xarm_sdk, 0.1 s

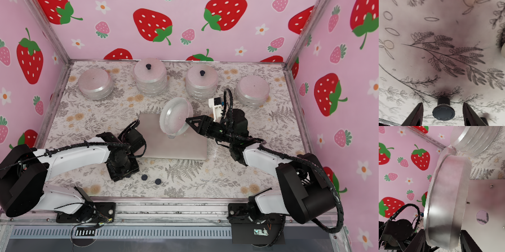R 292 -67 163, 46 86 -24, 28 -39 -88, 42. L 139 178 21, -3 2 -100, 45 -89 -3, 48. Camera -144 -49 891, 50 -1 -87, 0 -100 2
right.set_servo_cartesian([292.3, -66.8, 163.4, -105.1, -24.6, -21.9])
right.set_gripper_position(387)
left.set_servo_cartesian([138.8, 178.0, 21.3, -178.3, 1.0, 27.1])
left.set_gripper_position(442)

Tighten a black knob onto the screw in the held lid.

right.set_gripper_position(246)
left.set_servo_cartesian([138.8, 178.0, 21.3, -178.3, 1.0, 27.0])
left.set_gripper_position(443)
